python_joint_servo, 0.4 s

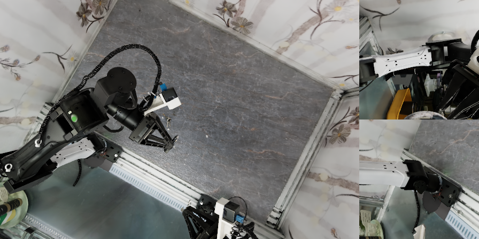R joints 65 46 82 -64 -10 55, 60 -100 395, 20 86 -47, 39 -50 -77, 15. L joints -25 76 89 -47 70 -48, 192 37 417, -15 -96 -23, -21 -19 96, 31. Camera 234 31 920, 5 2 -100, 48 -87 1
right.servo_j([1.140, 0.795, 1.431, -1.116, -0.167, 0.955])
right.gripper.move(0.015)
left.servo_j([-0.436, 1.323, 1.550, -0.821, 1.220, -0.840])
left.gripper.move(0.031)

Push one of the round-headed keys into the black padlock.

right.servo_j([1.036, 0.813, 1.422, -0.723, -0.363, 1.121])
right.gripper.move(0.000)
left.servo_j([-0.684, 1.188, 1.376, 0.003, 0.873, -1.467])
left.gripper.move(0.019)
